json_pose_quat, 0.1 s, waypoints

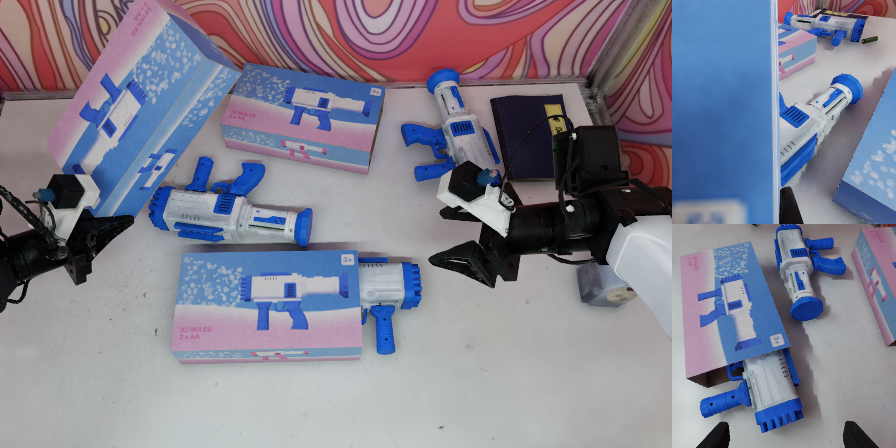R 340 -173 184, 25 76 -60, 95 -32 -2, 65. L 401 256 132, 57 -75 -34, -80 -59 -4, 2. Camera 20 -17 795, 49 -3 -87, -3 -100 2
{"right": {"position": [0.340, -0.173, 0.184], "rotation": [0.267, -0.729, -0.518, -0.360], "gripper": 0.065}, "left": {"position": [0.401, 0.256, 0.132], "rotation": [0.244, 0.726, -0.380, 0.519], "gripper": 0.002}}

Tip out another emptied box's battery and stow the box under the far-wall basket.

{"right": {"position": [0.340, -0.172, 0.183], "rotation": [0.266, -0.729, -0.519, -0.358]}, "left": {"position": [0.419, 0.221, 0.119], "rotation": [0.235, 0.768, -0.430, 0.413], "gripper": 0.000}}
